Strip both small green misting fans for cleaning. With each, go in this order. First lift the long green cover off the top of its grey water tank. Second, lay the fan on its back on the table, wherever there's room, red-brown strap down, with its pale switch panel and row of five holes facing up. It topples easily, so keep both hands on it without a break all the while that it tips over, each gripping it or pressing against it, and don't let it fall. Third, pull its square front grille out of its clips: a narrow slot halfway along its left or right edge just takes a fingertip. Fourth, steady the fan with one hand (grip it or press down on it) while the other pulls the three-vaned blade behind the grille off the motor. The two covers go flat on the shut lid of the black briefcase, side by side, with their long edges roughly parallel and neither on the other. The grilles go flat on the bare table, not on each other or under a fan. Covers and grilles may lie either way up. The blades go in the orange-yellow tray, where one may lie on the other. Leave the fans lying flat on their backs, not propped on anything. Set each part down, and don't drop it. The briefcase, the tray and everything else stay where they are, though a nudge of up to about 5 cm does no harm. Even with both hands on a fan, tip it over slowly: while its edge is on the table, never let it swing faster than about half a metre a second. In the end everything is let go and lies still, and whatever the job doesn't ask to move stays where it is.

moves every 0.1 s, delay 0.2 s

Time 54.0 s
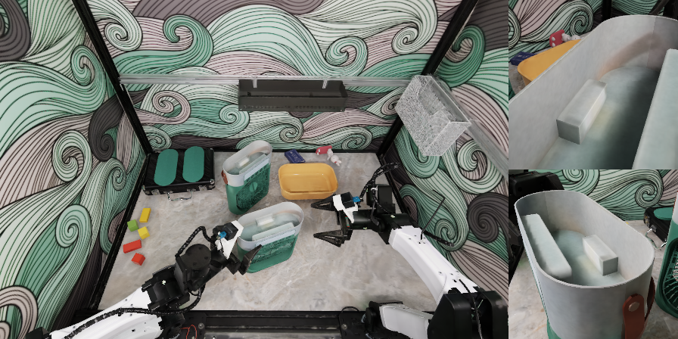C549 R543663341401514505505501600093 L496667329568522570572500430089

R501502500
R488508500500499505500
R478513501500498510500
R475511501501498512500
R476495509505500515500
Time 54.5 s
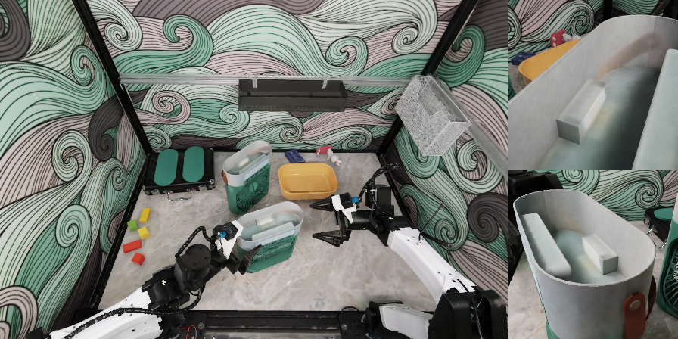C549 R540668339401512502503506600093 L496667329568522570572500431089

R477490511508502516500
R478491508507503516500
R483489506507504514500
R485484505508505512500
R489480505509505509500
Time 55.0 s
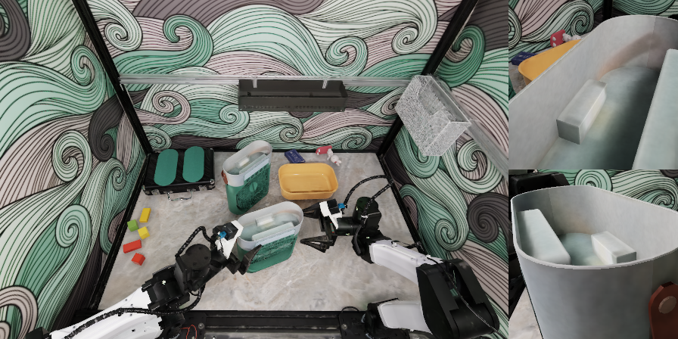C549 R532673340400500498498509600093 L496667329568522570572500431089

R491479505509505507500
R491483503508503505500
R489488503506503503500
R488490503505502502500
R490491502505501502500
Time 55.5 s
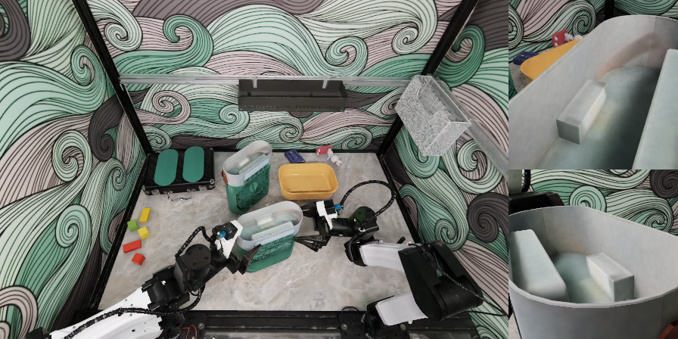C549 R529670341400494503502506600093 L495667330567522571573500431089

R493492501505500501500 L502499499
R495492500505499501500 L502499499
R496493500505499501500 L502499499
R496493499505499501500 L501498499
R496493499505499501500 L501498499
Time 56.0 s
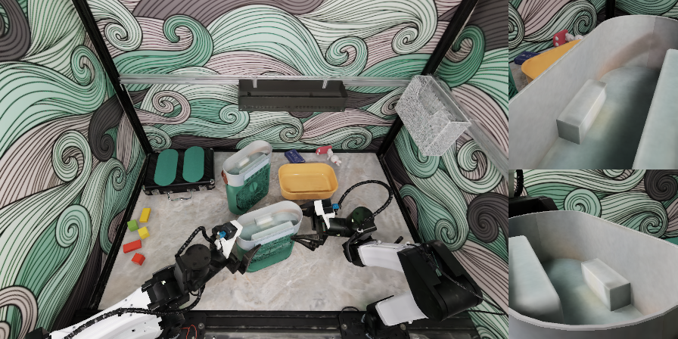C549 R528669342400493505504506600093 L495667330567522571573500431089

R496493499505499501500 L501498499
R497494499505499501500
R499496499504499501500
R500497498503499500500
R500497498
R500498498
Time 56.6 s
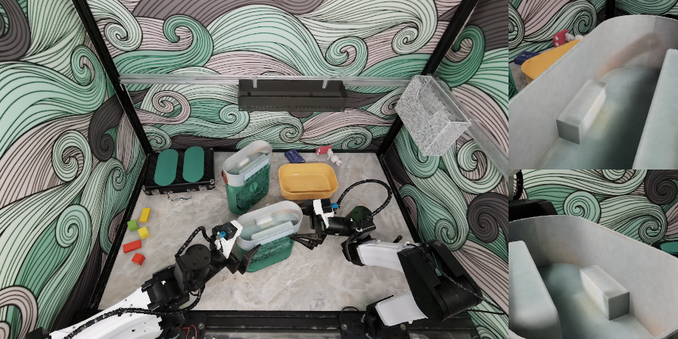C549 R527668342400493504504504600093 L495667330567522571573500431089

R500498498
R500498498
R500498499
R500498499
R500498499
R500498499
R500498499
R500499499
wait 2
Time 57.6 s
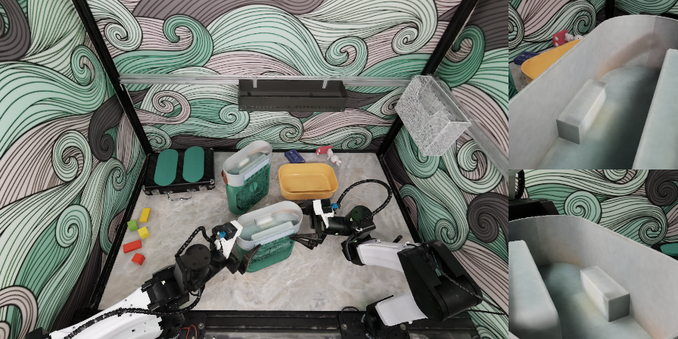C549 R527668342400493504504503600093 L495667330567522571573500431089

hold
R500499499500500501495
R500499499500500501495
R500499499500500500490
R500499498500499500490
R500500498500499500490 L500498501
R500500498500499500495 L500499501
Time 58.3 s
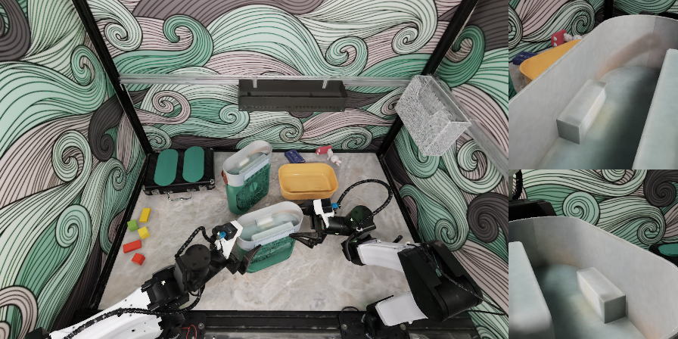C549 R527668342400493505504502600088 L495667329568522570572500431089

R500500498500499500495 L500498501
R500500498500499500495 L500498501
R500500498500499500505 L500498501
R500500498 L500499501
R500500498 L500499501
R500500498 L500498501
R500500498
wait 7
R501499498497500499500 L502498503496502498500
R501497499493502497500 L504497505493503497500
R504497501486504495500 L507496508486505495500
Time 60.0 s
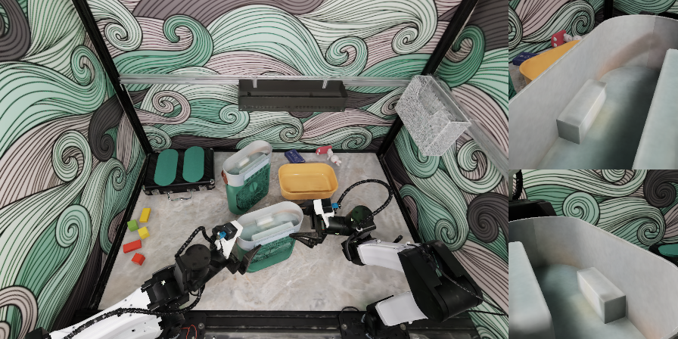C549 R527668342400493505505502600088 L495667329568522570572500431089

R506499503481504493500 L508498510481506493500
R507504506476504492500 L510502513476506492500
R507508508474504491500 L510506514474506491500
R508513508472503491500 L512511514472506492500
R510515508472503491500 L513513513472505492500
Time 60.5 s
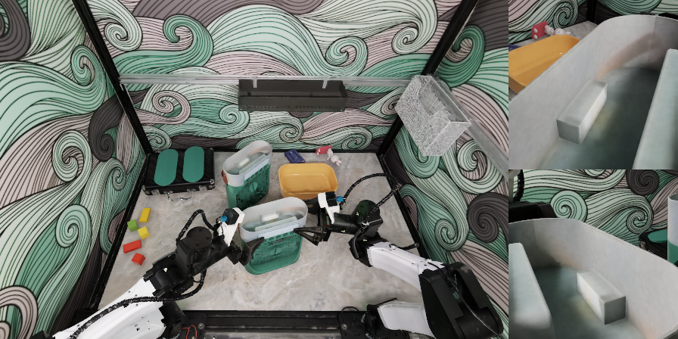C549 R531665345401500514513520597088 L499664334575529560566482427089

R511518509471503492500 L515515513472505492500
R513519508471502492500 L516517512471505492500
R514522508471502492500 L517519512471504492500
R515524508471502493500 L518521512471504492500
R515528507471501493500 L519527512470502494500
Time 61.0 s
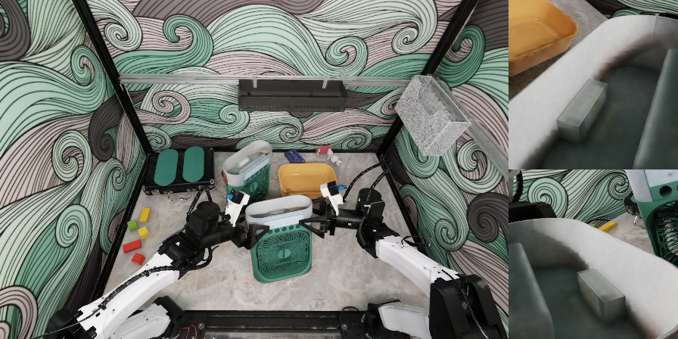C549 R537669350403513519523547585087 L504668342581539543558455432088

R516531506470500494500 L519530510469502494500
R517535504470500494500 L520533508469501495500
R518538501469499495500 L520537506468501495500
R519542498469499495500 L521541503467502496500
R519545496469499495500 L521544501466502496500
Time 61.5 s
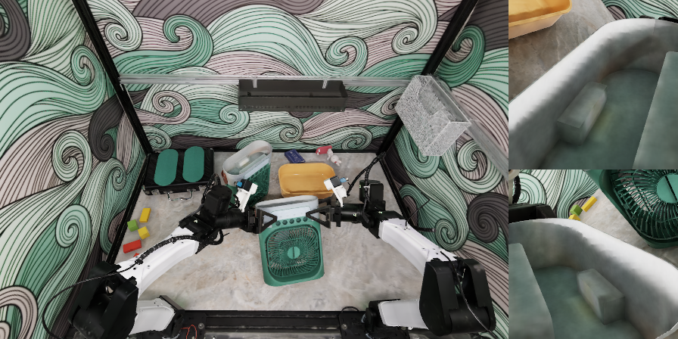C549 R545676356405524518530568567087 L512676351586543530552433446088

R519548492469498495500 L521546497466503497500
R519549488469497495500 L521548493466503497500
R519551485469496495500 L521550490466503497500
R519550482470496495500 L521549487468504497500
R513538479477496496500 L516537485476504498500
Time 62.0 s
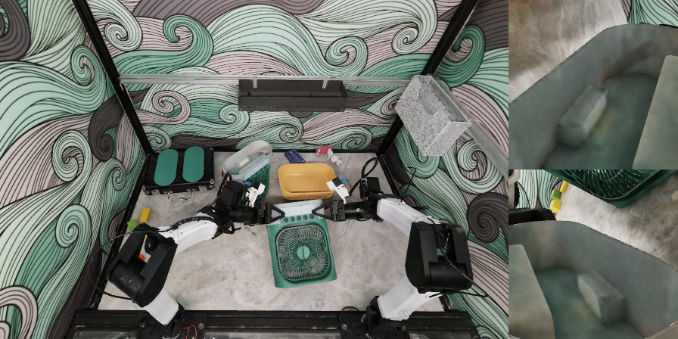C549 R553690361406533512535585540087 L520690356588544515547416473088

R512534478480495496500 L514532482479504498500
R511530478482495496500 L513528482481504499500
R511531480482494496500 L513529483481503499500
R510529480483495496500 L513527482482504499500
R507521479487494497500 L509519482486504499500
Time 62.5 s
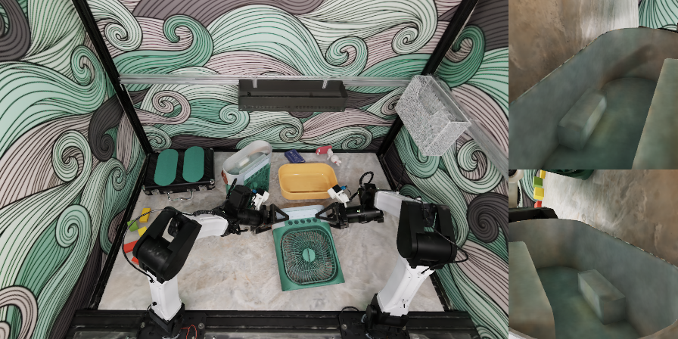C549 R559701361407537505537590521087 L525701357590543506543410492088

R506518479489494497500 L508516482487504499500
R505517480489494497500 L508515482488504500500
R505518480489494497500 L508516482488504500500
R505519479489494498500 L508516481488504500500
R505518479489494498500 L508516481488504500500
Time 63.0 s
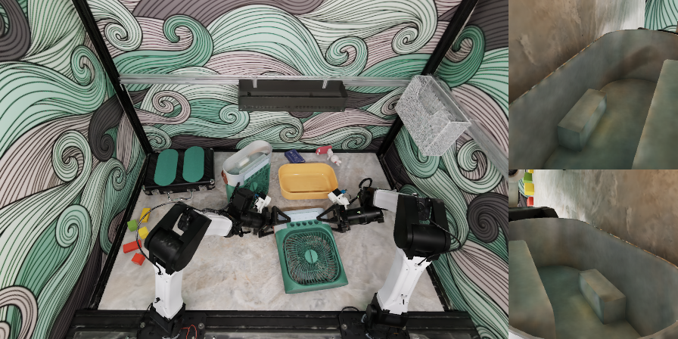C549 R561705360408539501538591514087 L527705357591542503542409499088

R506518479489494498500 L508516481488505500500
R505516479489494498500 L508514481489505499500
R504514479491494498500 L506511481491505500500
R502511479492494498500 L505508481492505500500
R501509479493494498500 L504506481493505500500
